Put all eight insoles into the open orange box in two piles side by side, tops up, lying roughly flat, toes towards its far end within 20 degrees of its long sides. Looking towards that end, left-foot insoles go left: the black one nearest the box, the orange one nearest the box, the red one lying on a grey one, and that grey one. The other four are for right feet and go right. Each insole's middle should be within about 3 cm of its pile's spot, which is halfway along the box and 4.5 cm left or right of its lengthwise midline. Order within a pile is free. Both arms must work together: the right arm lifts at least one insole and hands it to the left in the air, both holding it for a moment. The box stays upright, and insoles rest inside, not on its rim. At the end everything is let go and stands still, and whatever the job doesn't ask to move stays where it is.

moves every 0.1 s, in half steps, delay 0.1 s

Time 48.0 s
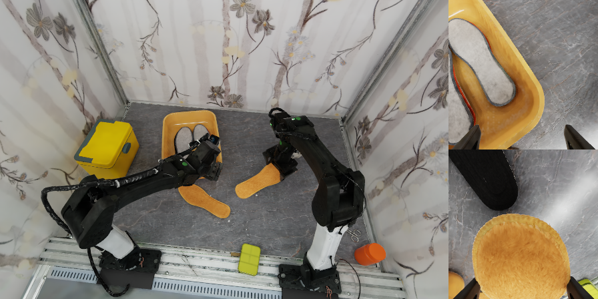C555 R551692357495600495555499416078 L496690361529577557586505450079

L633464390492580499500
L631464394492576497500
L609472416492562499500
L586490434492550503500
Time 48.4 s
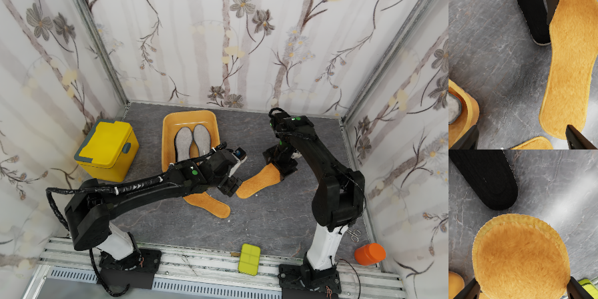C555 R551692357495600495555499416078 L516682345551575542563502422081

L550508457492532505500
L526512474492522505500
L513510487494514505500
L511508491494512505500
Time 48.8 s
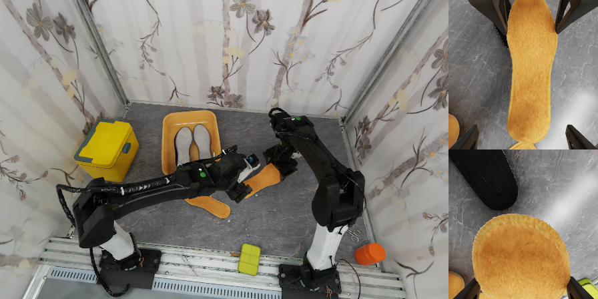C555 R551692357495600495555499416078 L521682342553576537555502416081

L511508493494510503500
L511508493494510503500
L509506493496508502500
L505504493496506502500
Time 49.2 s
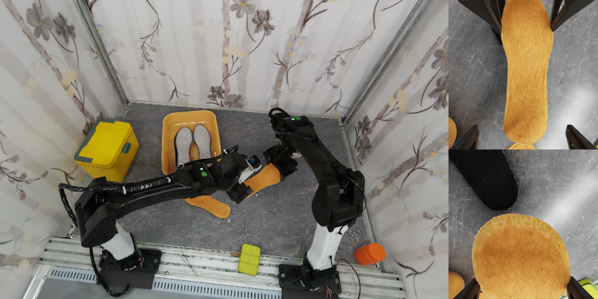C555 R551692357495600495555499416078 L522683341554577534552501415081

L504500498
hold
hold
hold
